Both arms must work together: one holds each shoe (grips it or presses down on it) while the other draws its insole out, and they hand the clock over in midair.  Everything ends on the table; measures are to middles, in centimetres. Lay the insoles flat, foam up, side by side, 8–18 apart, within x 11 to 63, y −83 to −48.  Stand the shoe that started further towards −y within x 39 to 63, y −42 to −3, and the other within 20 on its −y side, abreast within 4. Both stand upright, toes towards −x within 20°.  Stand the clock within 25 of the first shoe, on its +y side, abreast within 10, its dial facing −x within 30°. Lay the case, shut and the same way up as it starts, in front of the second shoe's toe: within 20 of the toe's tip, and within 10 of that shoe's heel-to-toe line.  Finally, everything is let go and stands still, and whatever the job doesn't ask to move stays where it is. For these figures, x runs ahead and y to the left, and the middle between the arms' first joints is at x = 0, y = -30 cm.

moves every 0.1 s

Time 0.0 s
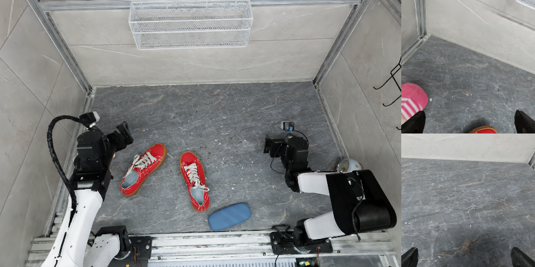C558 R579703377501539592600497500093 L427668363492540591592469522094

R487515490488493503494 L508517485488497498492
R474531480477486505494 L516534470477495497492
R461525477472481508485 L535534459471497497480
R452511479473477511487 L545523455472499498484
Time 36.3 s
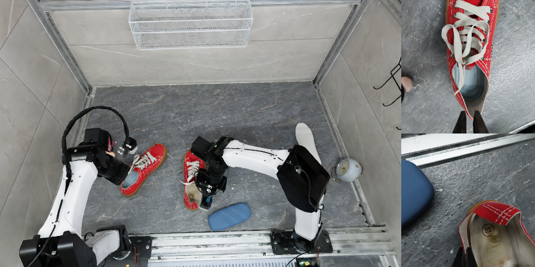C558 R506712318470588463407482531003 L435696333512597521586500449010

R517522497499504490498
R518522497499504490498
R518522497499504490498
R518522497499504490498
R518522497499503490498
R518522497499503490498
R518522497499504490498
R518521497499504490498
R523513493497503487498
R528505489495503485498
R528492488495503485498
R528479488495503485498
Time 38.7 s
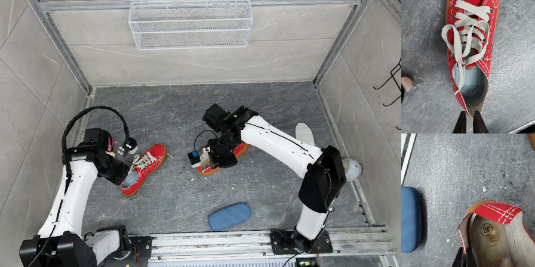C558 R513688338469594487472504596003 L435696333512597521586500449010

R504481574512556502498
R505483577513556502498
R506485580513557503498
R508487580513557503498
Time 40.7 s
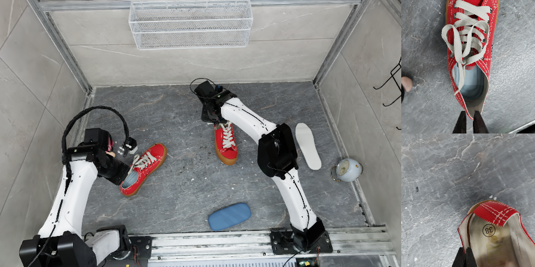C558 R516707403504589545598504482003 L435696333512597521586500449010

R498501534514505501498
R501498530514505501498
R502493526513505501498
R503495525513505500498
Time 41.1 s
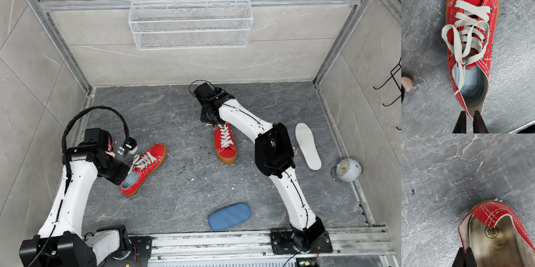C558 R515710404505590544598504482003 L435696333512597521586500449010

R503495525513504500498
R503495525513504500498
R503495525513505500540
R503495525513505500540
R503496522511504500525
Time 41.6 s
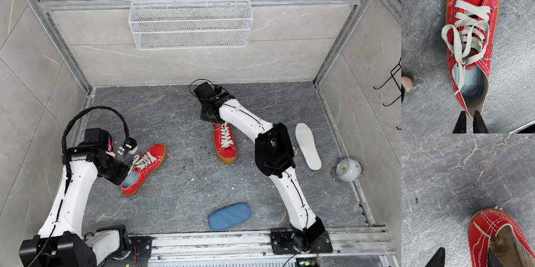C558 R515709407505587549598505480041 L435696333512597521586500449010

R502498516508503500500
R501499511505502500500
R500498507504501501500
R499498503
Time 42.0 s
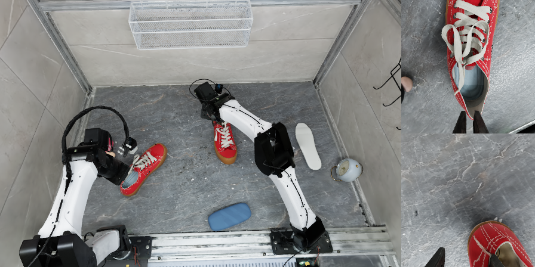C558 R516710410507584554598506479041 L435696333512597521586500449010

R499498501
R499495500
R499495500
R499495499
R499495499
R499495499
R499495499
R499495499
R499496499
R499496499
R499496499
R499496499
R499496499
R499496499
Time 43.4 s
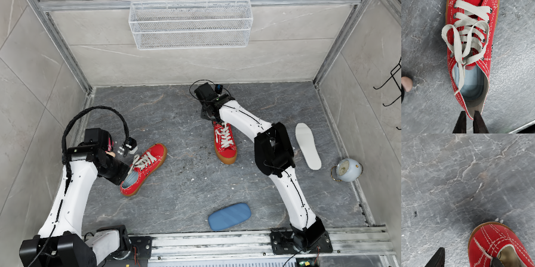C558 R516710410506584554597506479041 L435696333512597521586500449010

R499496500
R500496500
R500497500
R500498500
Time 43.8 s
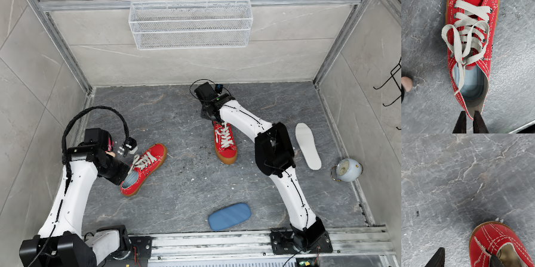C558 R516710410506584554597507479041 L435696333512597521586500449010

hold
hold
hold
R502495493498501499500 L500500501
R503489486497501498500 L500501501
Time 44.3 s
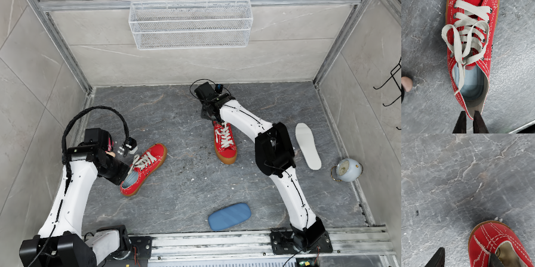C558 R516709410506584553597506478041 L435696333512597521586500449010

R498477480497500501500 L500502501
R492468477499499503500 L500503500
R478463471499496510500 L500503500
R465464466498492516500 L500503500
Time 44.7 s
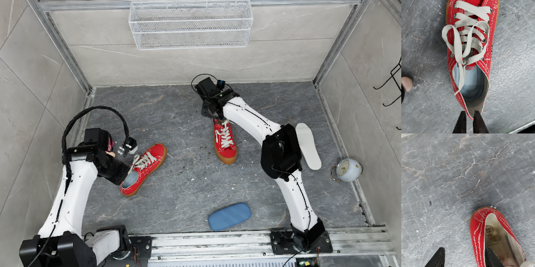C558 R515697404501584554597512480041 L435696333512597521586500449010

R450472460495488523487 L500503500
R441478457493485527487 L500503500
R431490456492483530484 L501503500
R424497456491482532491 L501502499
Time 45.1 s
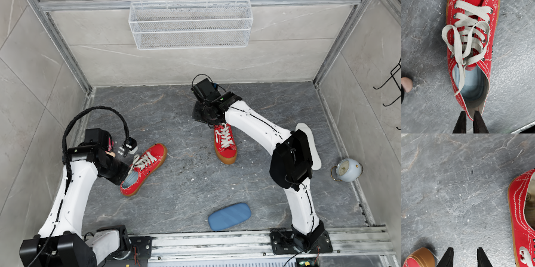C558 R500689390473584546593535491022 L435696333512597521586500449010

R419500456491481533487 L500502500
R416498456491480534492
R416493455492479535490
R417486455493479536494
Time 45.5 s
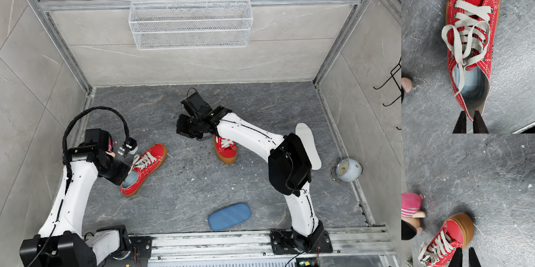C558 R479692374443577528580560501006 L435696333512597521586500449010

R423491457492479534500
R428498459492480531500
R442514468491483523500
R454534475490486515500
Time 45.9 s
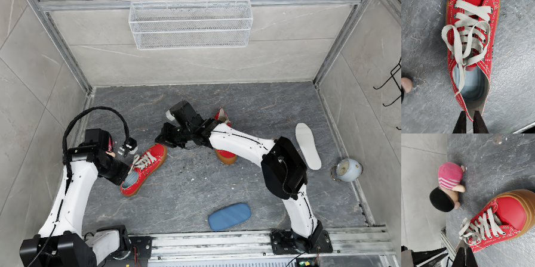C558 R461688362420559511560580508003 L435696333512597521586500449010

R471540485492491507500
R484534492494494503500
R491521496497496502500
R492514499499497502500
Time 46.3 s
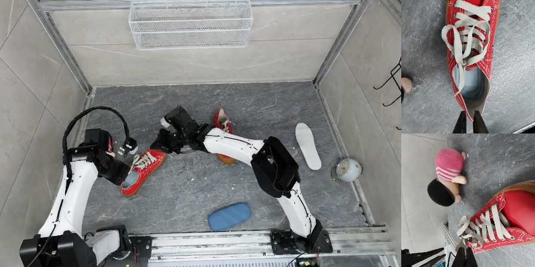C558 R457693359418557504557582506003 L435696333512597521586500449010

R492515499
R493516500
R494516500
R496512499
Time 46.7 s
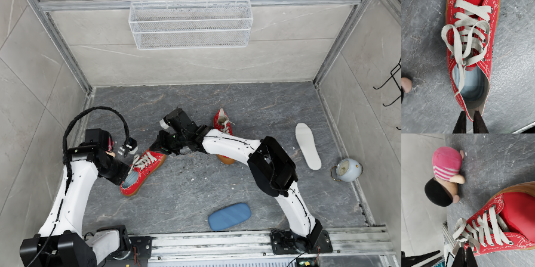C558 R456697359418557502557582506003 L435697333512597521586500449010

R497504499
R497497499
R498495500
R499496500
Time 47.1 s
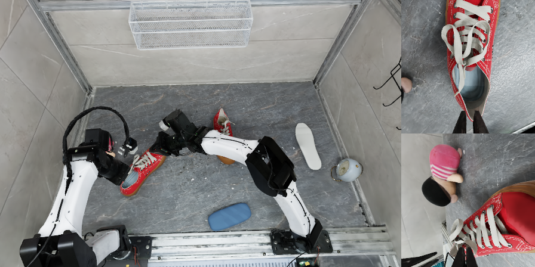C558 R455698359417556501556582506003 L435697333512597521586500449010

R500497501
R500497501
R500497501
R500497501
R500497501
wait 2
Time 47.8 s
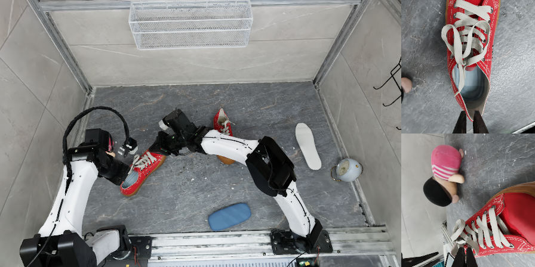C558 R455698359417556501556583506003 L435697333512597521586500449010

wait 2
R496503500501500501500 L499504500499498502500
R491507501 L499508501497496504500
R485514501501498501500 L500514503495496505500
R481522500 L502517505495496506500
R484530499500498500500 L502520506496497506500
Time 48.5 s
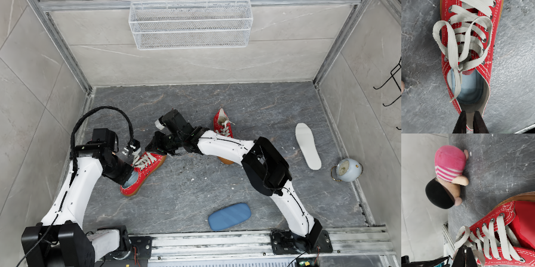C558 R451699359416554501554584509003 L436701333510598515587499451010

R488532498 L501521507498498506500
R494529500500499500500 L499523507499498505500
R498525501 L498523506500498504500
R501523501 L497523506501498503500
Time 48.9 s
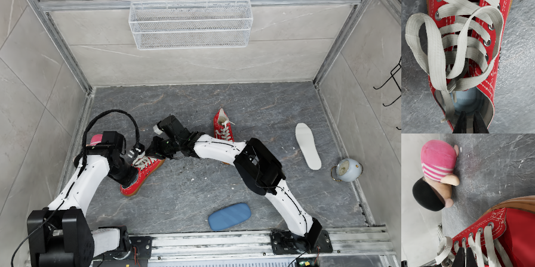C558 R449706359416554500554584509003 L437709334507599511587499451010

R505526500 L497521506502498502500
R510533498 L497519506502499502510
R512538497 L496518505501499502510
R513539497 L496515504501499502516
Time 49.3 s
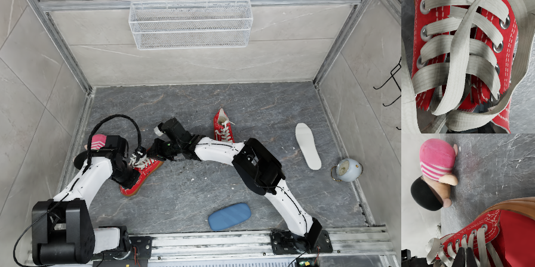C558 R449708359414552500551585511003 L437716334507599511587499451021

R514540498 L496514501499499502511
R517546497497500495500 L497510500499500502514
R519552496496501493500 L497507499499500502509
R521557495494501491500 L497504499499500502513
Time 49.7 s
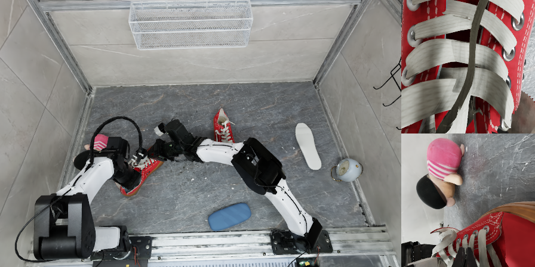C558 R449709359411546500546588515003 L437719334507599510587499451039

R523561495493502489500 L497503499499499502509
R523560495492502487500 L497502500500499502512
R523560495492503486500 L497501501501500502508
R523560495491503486500 L498503501501500501505
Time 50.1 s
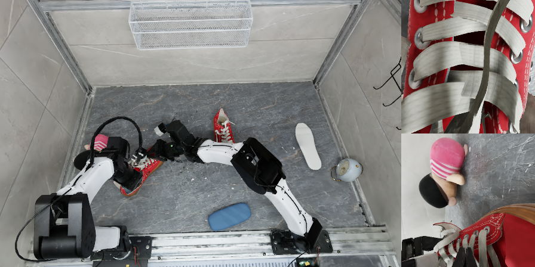C558 R449709359410544499543589516003 L436719335505599511587501452052

R523560495491503486500 L499505501
R523560495491503485500 L499508500
R523560495491504485500 L499510499
R523558495491504485500 L499512498
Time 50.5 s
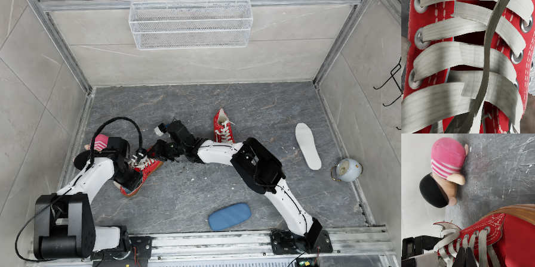C558 R449709359410543499542589517002 L436719335505599511587501452052

R523558495491504485500 L498514496499500501500
R522558495491504485500 L498516495498499501500
R522557495490504484500 L498517494
R522557495490504484500 L498516494497500501494
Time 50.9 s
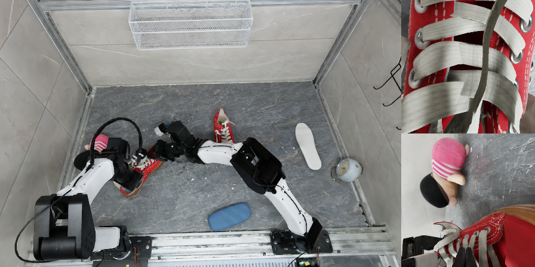C558 R449709359409542499542589518002 L436720335505599512587501452051

R522557495490504484500 L498516494497500501494
R522558495490504484500 L498513494497500501488
R522557495490504484500 L498508494497499501488
R522557495490504484500 L497508494497499502488
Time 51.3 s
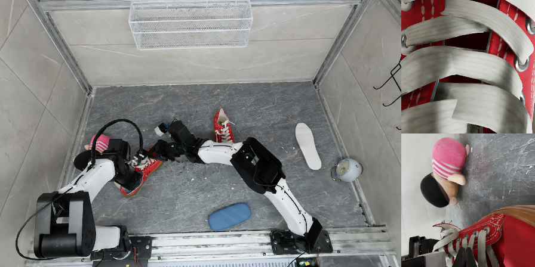C558 R450709359409542499541589518002 L437721335507599512587500451037

R522557495490504484500 L496508494497499502488
R521556494490504484500 L496508494497500502488
R521557494490504484500 L496508494497500502494
R521556495490505484500 L496508494497499502494
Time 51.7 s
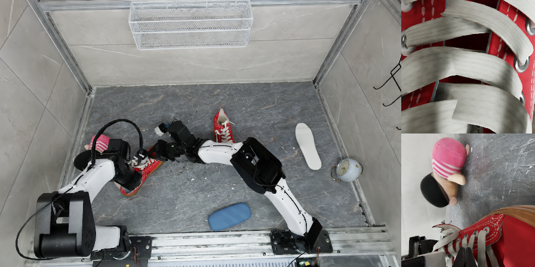C558 R450709359409542499541589518002 L437721335507599512587500451036

R521557494490505484500 L496508494497499502494
R521557494490504484500 L496508494497499502504
R521556495490504484500 L496508494497500502500
R521556495490505484500 L496508494497500502500
R521557494490505484500 L496508494497499502500
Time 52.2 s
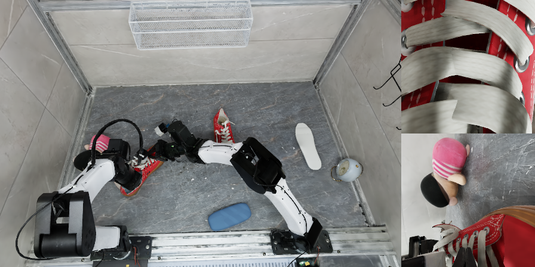C558 R450709359409542499541589518002 L437721335507599512587500451036

R521556495490505484500 L496508494497499502500
R521556495490505483500 L496508494497499502500
R521556495490505483500 L496508494497500502500
R521556494490505483500 L496504488492499503500
R521556494490505483500 L496499482488498504500
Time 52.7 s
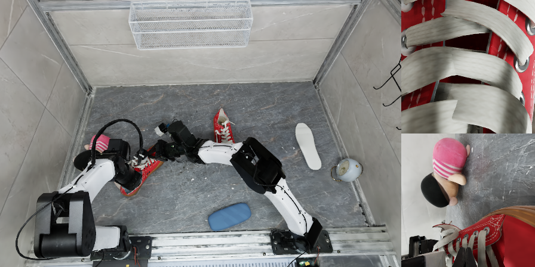C558 R450709359409542499541589518002 L437721335507599512587500452036

R521556494490505483500 L497490485487498505500
R521557494490505483500 L497482487486498506500
R521557495490505483500 L498474491486499507500
R521557495490505483500 L498470495487499508500
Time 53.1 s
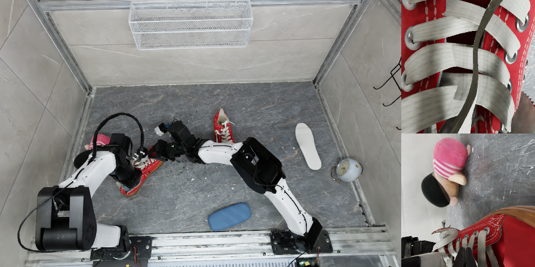C558 R450709359409541499540590519002 L437717334503600502588498452036

R521557495490505483500 L499469497488499508500
R521557494490505483500 L499469497488499508500
R521557494490505483500 L499469498490500507500
R521557495490505483500 L499468499491500507500
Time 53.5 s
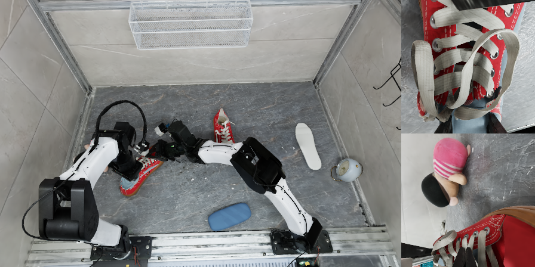C558 R450709359409541499540590519002 L437709336497600493588499452035

R521557495490505483500 L498469496493500505500
R521557494490505483500 L498467494495501503500
R521557494490505483500 L497464489497501501500
R521557495490505483500 L497462484498502499500
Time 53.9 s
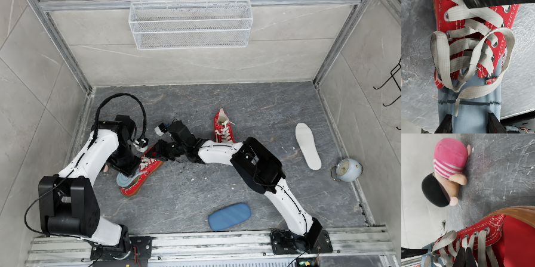C558 R450709359409541499540590519002 L436702336493599488588500452035

R521557495490505483500 L498456482502502495500
R521557494490505483500 L499449481506503492500
R521557495490505483500 L501441482512503488500
R521557495490505483500 L505439488517504484500
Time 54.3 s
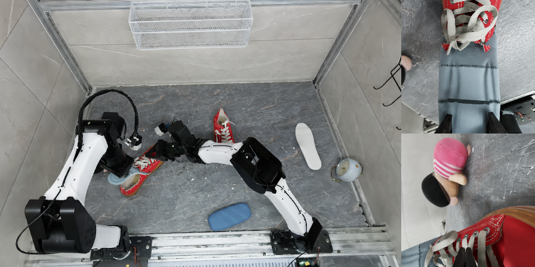C558 R450709359409541499540590519002 L434690332498600496587499452035

R521557494490505483500 L509437490523505480500
R521557495490505483500 L511434492527506477500
R521557494490505483500 L511431495532504475500
R521557494490505483500 L511427497536502474500
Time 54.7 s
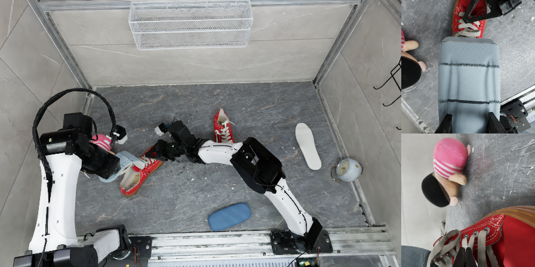C558 R450709359409541499540590519002 L433671329516596524588497453035

R524547492488505481500 L515432504535499472500
R527536489487504480500 L519436511534496471500
R529509491488504485500 L536448517527498466500
R531481493490503490500 L549455521522499462500
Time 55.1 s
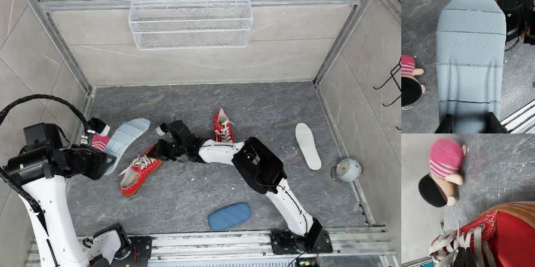C558 R452709359411546499545588515002 L437656331536577553590486458035

R543460492492502499513 L563461520517503458500
R549439493495501508513 L571464516512506455500
R560427490499502516525 L570464511508509455500
R562415490502501523519 L566462508506511456500
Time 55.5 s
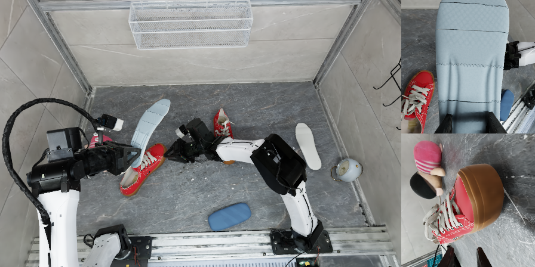C558 R473707357414551499551586501028 L458652334566552554575455451035

R566414487505501526526 L559466507501513459500
R565419487506501528517 L555470505498515462500
R567424488507501528523 L551477506494516466500
R567426489508501527515 L549483505491517469500
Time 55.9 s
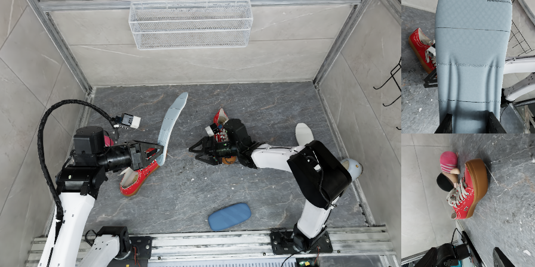C558 R499696355407537506537593493060 L475652335587529539546428449035

R568422491511502527521 L547489507488518473500
R568418491514503527514 L545493507486517476500
R562424491515505525522 L543497508485516480500
R556432491515506522516 L542497506485516482500
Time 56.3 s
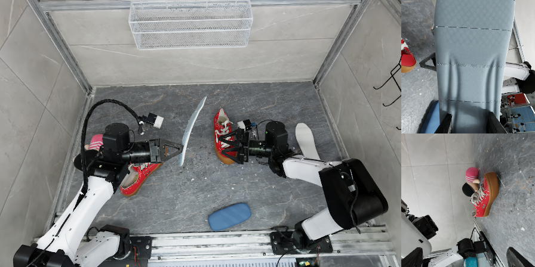C558 R524683356404518521516598491088 L490659338597516518522409465035

R533447492512504517508 L541498506485515484500
R514458494509503513500 L540500505485514485500
R489464496508500510500 L537505503484513487500
R474469498508498507500 L535507502484512489500
